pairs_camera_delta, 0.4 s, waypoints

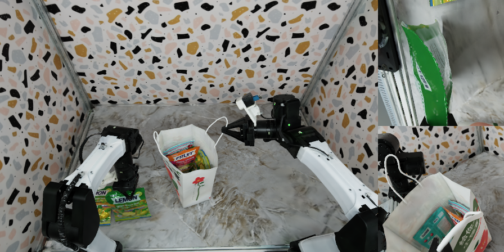R 117 12 712, -95 1 32, 28 -43 86, 5. L -202 236 769, 1 85 52, -1 -52 85, 15. Camera 883, 0 -63 -77

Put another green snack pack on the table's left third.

R: position x=+0 y=+0 z=+0 rotation rx=+0.0 ry=+0.0 rz=-0.1 grip=-3 | L: position x=-2 y=-1 z=+52 rotation rx=-11.9 ry=+0.1 rz=+0.0 grip=-2
